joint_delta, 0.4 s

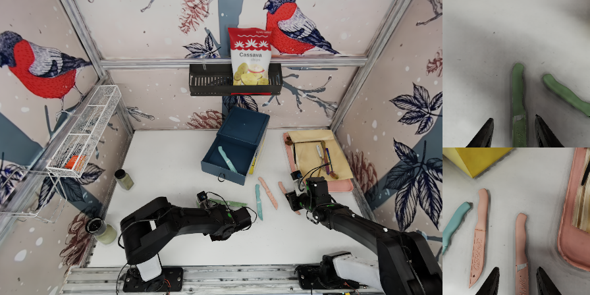R joints 11 69 23 0 -5 -6, 298 -234 63, 65 21 -73, 31 -95 0, 42. L joints -64 98 52 -48 -43 -95, 216 126 59, 59 36 -72, 51 -86 -1, 43. Camera -125 66 884, 64 0 -77, -1 -100 0

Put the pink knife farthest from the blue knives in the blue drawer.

R502623513602509503501 L500500500500500500499
